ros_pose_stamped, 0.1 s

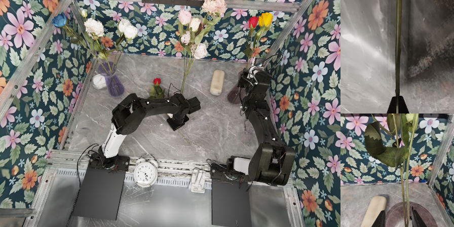R 422 -335 286, 97 -8 -21, -7 -100 2, 31. L 219 -18 34, 1 5 -100, 64 -76 -3, 4. Camera -183 -6 946, 46 3 -89, 8 -100 1
right_pose: {position: {x: 0.4218, y: -0.3351, z: 0.2857}, orientation: {x: 0.777, y: -0.021, z: 0.628, w: 0.032}}
right_gripper: {position: 0.0307}
left_pose: {position: {x: 0.2186, y: -0.0178, z: 0.0337}, orientation: {x: -0.939, y: -0.342, z: -0.012, w: 0.021}}
left_gripper: {position: 0.0039}

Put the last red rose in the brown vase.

right_pose: {position: {x: 0.3954, y: -0.3035, z: 0.2969}, orientation: {x: 0.783, y: 0.028, z: 0.621, w: -0.013}}
right_gripper: {position: 0.0304}
left_pose: {position: {x: 0.2202, y: -0.0186, z: 0.0960}, orientation: {x: -0.934, y: -0.350, z: -0.064, w: -0.013}}
left_gripper: {position: 0.0000}
